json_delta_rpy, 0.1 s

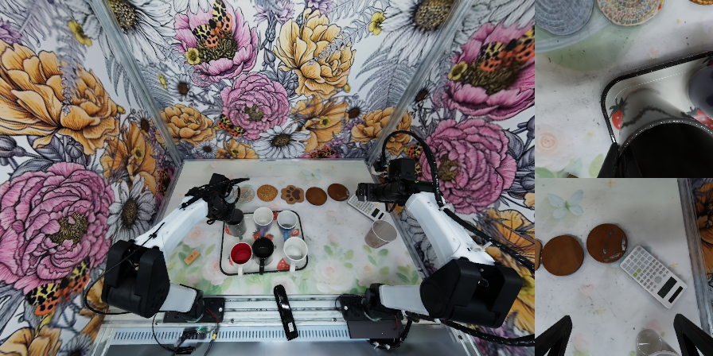R 356 -356 196, 54 -4 -84, -8 -100 0, 93. L 312 223 112, 29 -6 -96, -21 -98 0, 6. Camera -65 58 794, 65 -1 -76, -1 -100 0

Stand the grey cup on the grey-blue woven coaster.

{"left": {"position": {"x": 1.9, "y": 2.5, "z": 13.6}, "rotation": {"roll": 0.2, "pitch": 0.4, "yaw": 0.3}, "grip": 0.00}}
